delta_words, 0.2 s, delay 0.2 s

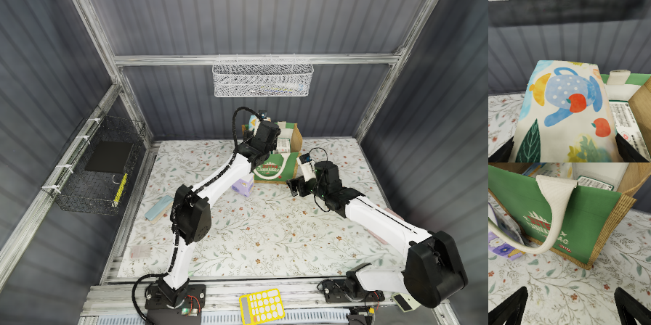R 211 709 498, -33 59 74, 91 0 40, 90. L 59 609 643, 4 41 91, 100 2 -6, 79. Camera 881, -1 77 63, 100 1 0

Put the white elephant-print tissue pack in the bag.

R open 1 L right 6 down 36 away 9 tipnear 1 ccw 1 tipright 1 close 40
